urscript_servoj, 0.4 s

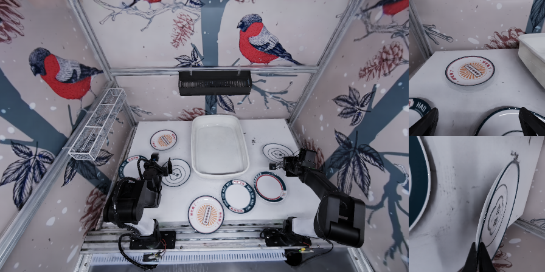R joints -18 76 38 -11 -11 -103, 337 -374 86, 66 0 -75, 75 -1 66, 4. L joints 1 90 11 69 0 1, 363 305 105, 98 1 -19, 0 -100 -4, 93. Camera -128 69 889, 64 -1 -77, -2 -100 -1
servoj([-0.3063, 1.3320, 0.6655, -0.1835, -0.1945, -1.8026]) # right
rq_move(243) # right
servoj([0.0259, 1.5714, 0.1899, 1.1986, 0.0078, 0.0189]) # left
rq_move(0) # left

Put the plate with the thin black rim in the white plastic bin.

servoj([-0.3029, 1.3338, 0.6619, -0.1722, -0.1898, -1.8013]) # right
rq_move(255) # right
